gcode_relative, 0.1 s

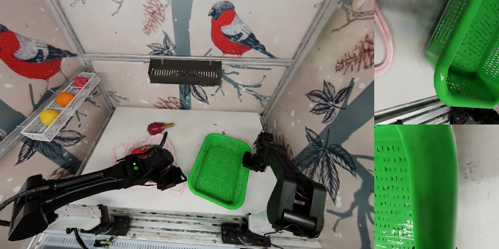R 291 -351 77, 19 10 -98, -34 -93 -16, 20. L 166 -11 150, 13 -59 -80, 17 -78 60, 56. Camera -55 -59 814, 64 4 -77, 6 -100 0

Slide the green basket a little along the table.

T1 G91 G1 X0.0 Y0.0 Z0.0 A0.2 B0.2 C0.0 S17.8
T2 G91 G1 X0.0 Y0.0 Z0.0 A0.0 B0.0 C0.0 S56.0
